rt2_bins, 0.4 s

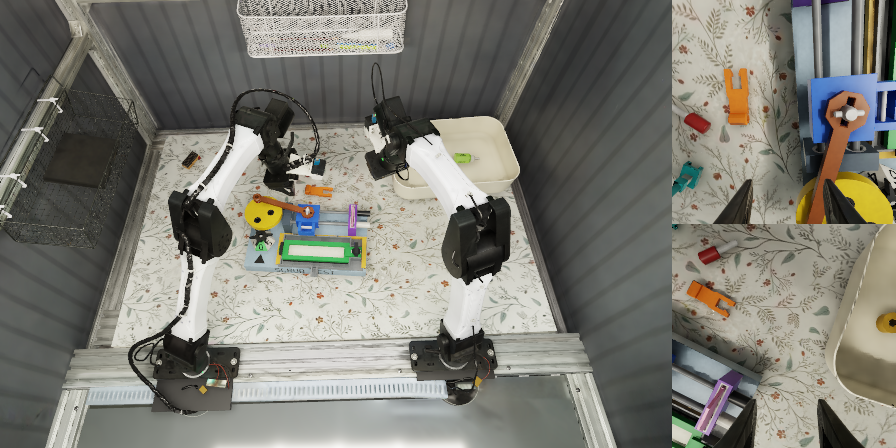R 431 -157 182, 40 15 -90, 38 -93 1, 43. L 417 73 143, 2 -25 -97, -98 18 -7, 45. Camera -182 -48 959, 50 1 -86, -3 -100 -3

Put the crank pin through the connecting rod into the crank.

0 128 128 128 128 128 128 137 184 113 115 98 125 222 107
